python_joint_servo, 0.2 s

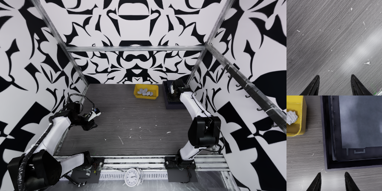R joints 2 98 84 -47 4 4, 424 -300 154, 45 -5 -89, -6 -100 3, 40. L joints 12 71 51 -58 18 58, 238 303 106, 23 -27 -93, -73 -68 2, 54. Camera -49 -55 801, 62 -1 -78, -1 -100 1
right.servo_j([0.041, 1.717, 1.461, -0.827, 0.066, 0.072])
right.gripper.move(0.040)
left.servo_j([0.213, 1.238, 0.892, -1.017, 0.316, 1.010])
left.gripper.move(0.054)

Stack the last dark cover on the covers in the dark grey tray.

right.servo_j([0.106, 1.508, 1.166, -0.542, 0.140, 0.171])
right.gripper.move(0.050)
left.gripper.move(0.055)
